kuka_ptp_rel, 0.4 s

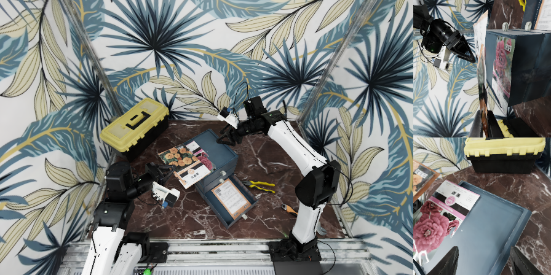R joints 23 110 110 -55 -40 -30, 389 -13 278, 12 79 -60, 93 -30 -20, 62. L joints -4 36 42 -28 44 106, 220 173 303, 63 -73 -26, -17 21 -96, 3. Camera -114 62 894, 63 -2 -78, -1 -100 1

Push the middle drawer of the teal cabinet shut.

R: PTP_REL {A1 -0.70, A2 10.45, A3 10.58, A4 -1.30, A5 -6.81, A6 -14.99}
R: GRIP(69.4)
L: GRIP(0.0)
